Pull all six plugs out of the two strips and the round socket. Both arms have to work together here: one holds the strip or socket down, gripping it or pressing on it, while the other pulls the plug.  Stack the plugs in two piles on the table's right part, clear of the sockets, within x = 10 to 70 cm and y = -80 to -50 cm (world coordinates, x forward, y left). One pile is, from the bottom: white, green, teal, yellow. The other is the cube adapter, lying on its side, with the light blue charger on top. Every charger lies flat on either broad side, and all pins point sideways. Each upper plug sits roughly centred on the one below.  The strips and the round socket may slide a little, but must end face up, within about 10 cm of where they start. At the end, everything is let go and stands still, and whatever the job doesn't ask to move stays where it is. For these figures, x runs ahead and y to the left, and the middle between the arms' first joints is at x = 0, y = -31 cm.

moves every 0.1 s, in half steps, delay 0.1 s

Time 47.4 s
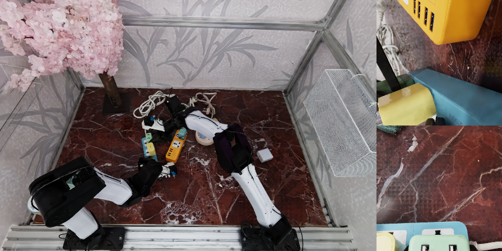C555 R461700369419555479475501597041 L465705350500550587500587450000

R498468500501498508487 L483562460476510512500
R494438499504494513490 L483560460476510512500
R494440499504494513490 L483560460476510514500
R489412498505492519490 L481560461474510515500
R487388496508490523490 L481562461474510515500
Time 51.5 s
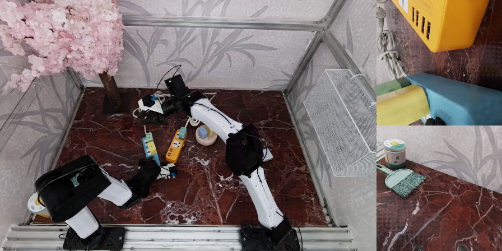C555 R457661366409533475468482593028 L466706350504548587502587452000

R502518498 L501470516501482506500
R500514500 L498472511503484504500
R500510500 L493474507506486501500
R500506500 L495474505510488498500
L495474505510490498500
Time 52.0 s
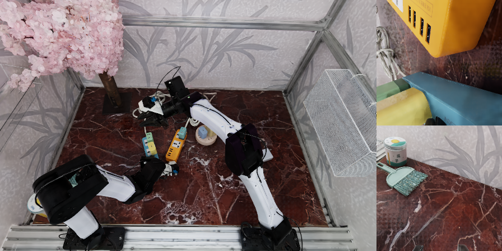C555 R457664366409534474468484593028 L467706351499552585500585448000

L495474507510490496500
L495474507511492496500
L497474509511492496500
L501474508511494494500
L506476509511496492500
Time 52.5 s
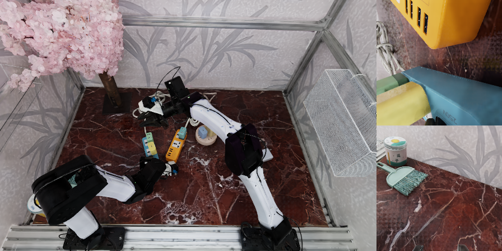C555 R457664366409534474468484593028 L465706351495552585500585448000

L508476509509498492500
L510480508509498492500
L510484508507500493500
L509490507505500495500
L507492505
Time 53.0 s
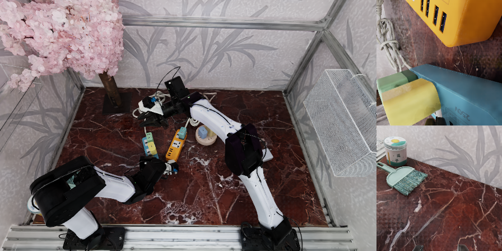C555 R457664366409534474468484593028 L465704351495549587502587451000

L505496503
L503498504
hold
hold
hold
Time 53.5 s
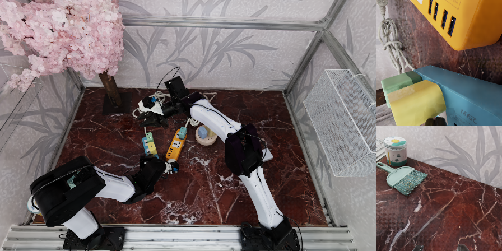C555 R457664366409534474468484593028 L466703352495548587503587452000

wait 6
R507516507497502496500
R531556525495506485500
R560608542491510469500
R590652553489512457500
R604662551486510454500
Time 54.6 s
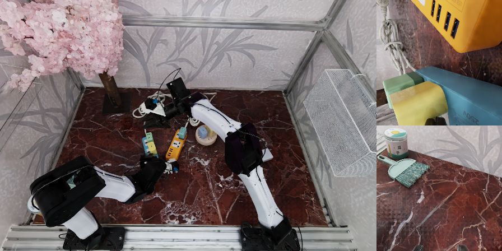C555 R462672369412539475468490594028 L466702352495548587503588452000

R587624532489506461500
R551562511498500476500
R518514501504496489500
R499490496508494499500
R494488499508496501500
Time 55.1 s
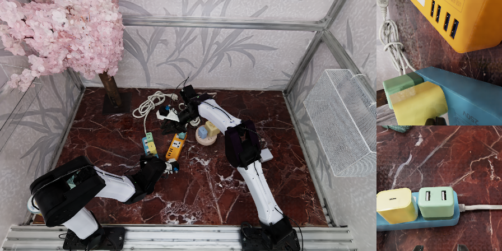C555 R476692375419554475473504596028 L466702352495548587503588452000

R495496497506496499500
R495496497
R495494497
R496494501
hold
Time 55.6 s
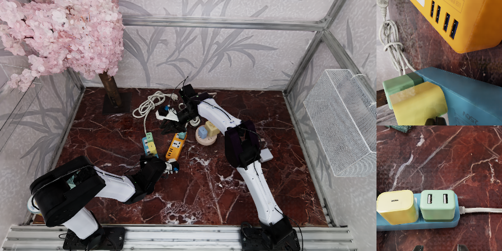C555 R475691374420554475471502596028 L466703352495548587503588452000

hold
R500504500
R500506500
R500506500
R500506500
R500506500
R500504500
R500504500
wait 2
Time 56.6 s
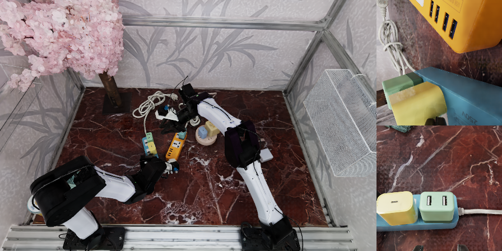C555 R475690374420555475471500596028 L466703352495548587503587452000

hold
hold
R487510494500500500520
R474518488500500500520
R460530483498500500511
R452534482
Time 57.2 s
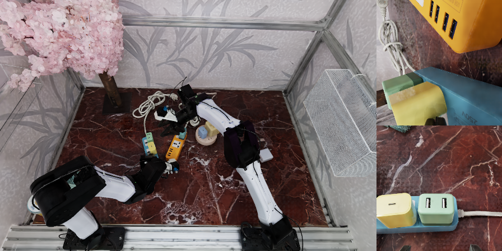C555 R473691373420555475470500596047 L466703352495548587503587452000

R466524490
R471522495
R477518498
R478518500
R481516497
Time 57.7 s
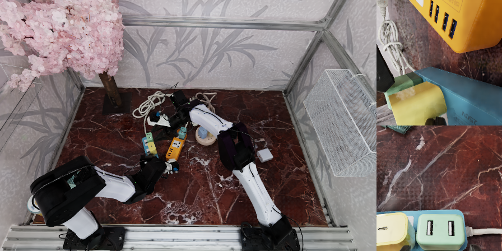C555 R467695371420554474470500595047 L466703352495548587503587452000

R483516497
R485514496
R486512498
R483510497
R483510497
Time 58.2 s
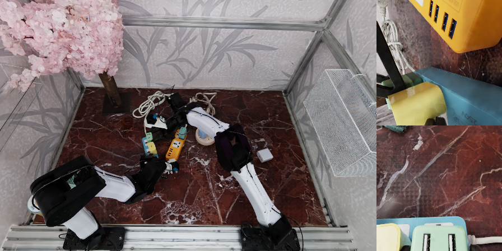C555 R463698370420554475470501596047 L466703352495549587503587452000

R483510495
R487506496
R491502495
R493500495
R495500497
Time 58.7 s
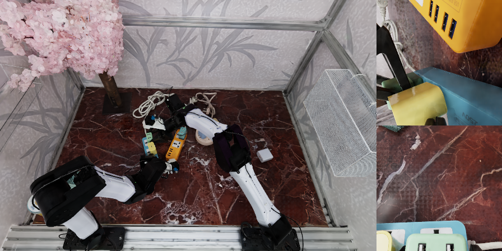C555 R462700370420555475471500596047 L466703352495549587503587452000

R495500497
R495500497
R495500497
R495498497
R498498498
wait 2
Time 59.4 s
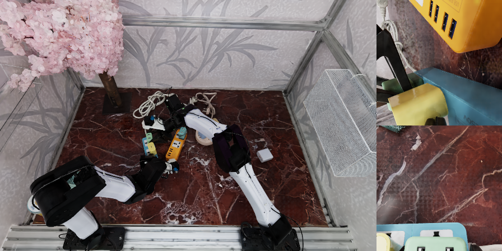C555 R461700369420555475471501596047 L466703352495549587503587452000

hold
R500496500500498500480 L501520492496504501500
R500498500500498500480 L501540484490506504500
R500498502502500502487 L495564470481510507500
R502498502500500502487 L489576457475512508500
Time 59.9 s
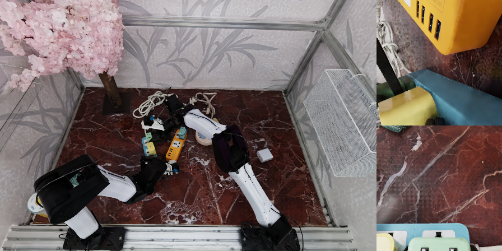C555 R461700369420555474470502596041 L466705351495550586501586450000

R502498502500500502487 L485580450470514511500
R504498501 L483578450470514513500
L486576452468514514500
L486576452468514514500
L486576452468514514500
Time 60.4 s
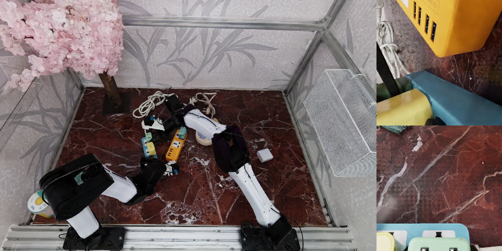C555 R461700369420554474470501595041 L466706351496549587503587451000

L486576452468514514500
L486576452466514516500
R498468500503500504490 L483576450466514516500
R493438497506496509490 L483576450466514516500
R494440499504496510490 L483576450466514516500
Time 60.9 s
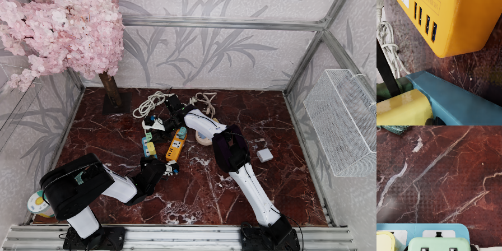C555 R461700369419553474470501595041 L466706351496548587503587452000

R489410496507494515490 L486576452466514516500
R487382494508492521490 L485576450466514516500
R487382494508492521490 L486576452466514516500
R487384494508492521490 L483576450466514516500
R485384495508492521490 L483576450466514516500
R485384495508492523490 L483576450466514516500
R485386495508492523490 L483576450466514516500
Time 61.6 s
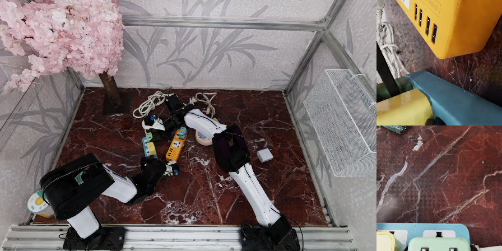C555 R461700369420554474470501595041 L467706351497548587503587452000

R483388495506492525490 L481576450466514516500
R483392495506492523490 L481578450466514516500
R483398495504494524490 L479578449465514518500
R483406493502494524490 L479582447463514521500
R482416491500494522490 L474590444461514523500
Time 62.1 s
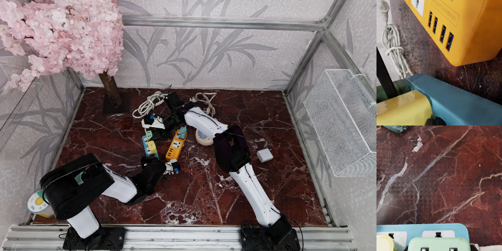C555 R461697370421556476469497595041 L468704353499545589507589455000

R484428489496492521490 L469598438458514526500
R488456490497492517490 L465598439460512527500
R500566502495500493490 L469576451467508522500
R508680511480506469490 L469576451467508522500
R509720517474510458490 L469576451467508522500
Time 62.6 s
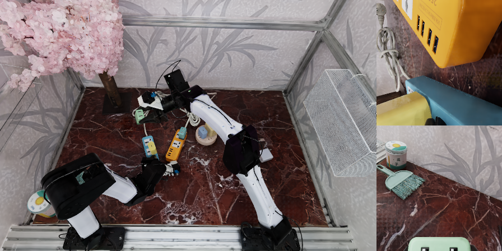C555 R457659367410533473465479591041 L468706351500548588505588452000

R509698519481510461490 L469576451467508522500
R509654519488510468490 L469576451467508522500
R507604517496510476490 L469576451465508522500
R503562516502508486490 L469576451465508522500
R502534514505506491490 L473556462473506519500
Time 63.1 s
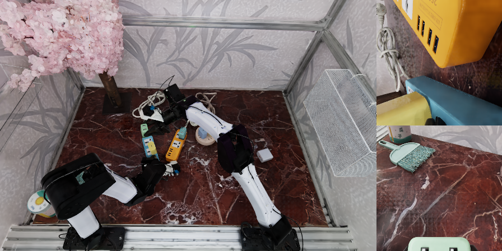C555 R459682367415544470465496594041 L468706351500548588505588452000

R500518510504504497490 L474540470479502518500
R497510507 L477526475482500515500
R499506504 L477526475484500515500
L478516481488498512500
L481508487492496510500
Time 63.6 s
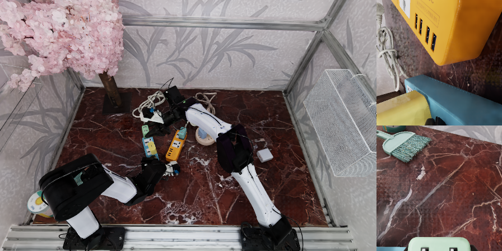C555 R459685369416547473467494594041 L468706351500549587504587451000

L482502491495496509500
L485498495497496507500
L487494498499494504500
L488488500501494504500
L488484502503494504500
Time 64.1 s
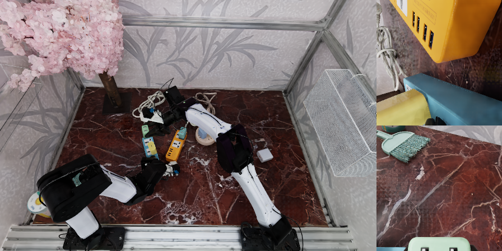C555 R459685369416546473467494594041 L468706351499550586502586450000

L489480504504492501500
L490480504506494501500
L492480503506494501500
L493480505506494499500
L493480505506494499500
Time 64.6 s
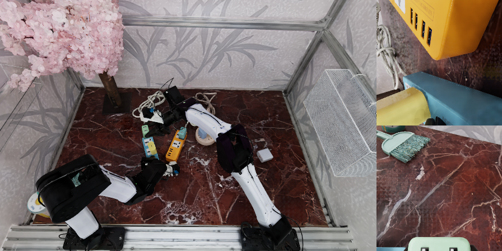C555 R459685369416546473467494594041 L467706351498551586502586449000

L493480505506494499500
L495480505506494499500
L495482505506494499500
L499482506506496497500
L503482508507498495500
L505484507505498493500
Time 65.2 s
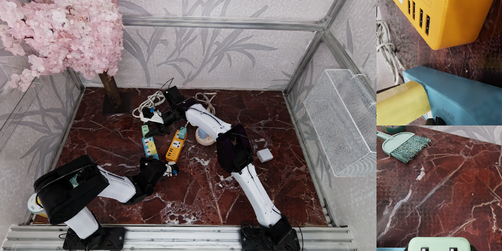C555 R459685369415546473467494594041 L466706350495551586500586449000

L505488507505498495500
L507490507503500495500
L507492505
L507494505
L505496503
